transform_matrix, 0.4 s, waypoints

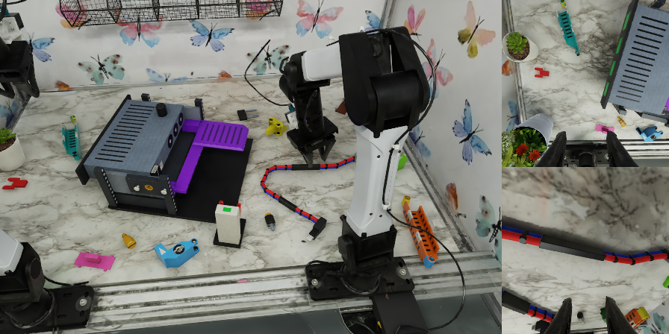R 291 -280 66, -9 -21 -97, 30 -94 18, 35. L 297 303 301, 27 0 -96, 0 -100 0, 41. Camera -307 -70 685, 69 -6 -72, -10 -100 -1
right matrix: 0.949 0.300 -0.094 0.291 0.275 -0.938 -0.213 -0.280 -0.152 0.176 -0.973 0.066; gripper: 0.035
left matrix: 0.962 -0.005 0.272 0.297 -0.005 -1.000 -0.001 0.303 0.272 -0.001 -0.962 0.301; gripper: 0.041

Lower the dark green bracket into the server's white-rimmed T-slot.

right matrix: 0.861 0.427 -0.277 0.231 0.354 -0.894 -0.275 -0.326 -0.365 0.138 -0.921 0.075
left matrix: 0.963 -0.005 0.271 0.297 -0.005 -1.000 -0.001 0.303 0.271 -0.001 -0.963 0.301; gripper: 0.040
